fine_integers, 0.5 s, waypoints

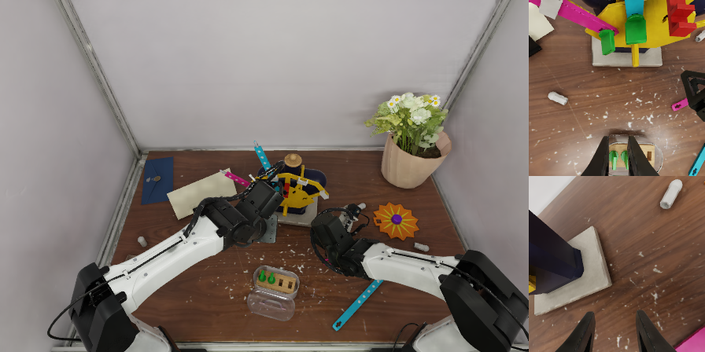R 335 -126 81, 74 -2 -68, -41 -81 -43, 39. L 283 61 191, 49 -20 -85, -18 -97 13, 19. Camera -126 46 885, 65 1 -76, 0 -100 -2
33451,-12647,8108,-25435,8413,-11254,3916,28292,6105,19134,28591,-2173,7749,1871

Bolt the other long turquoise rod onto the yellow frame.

21317,-23400,6573,-29062,10636,434,3936,21047,6490,12883,31047,-3652,232,1772
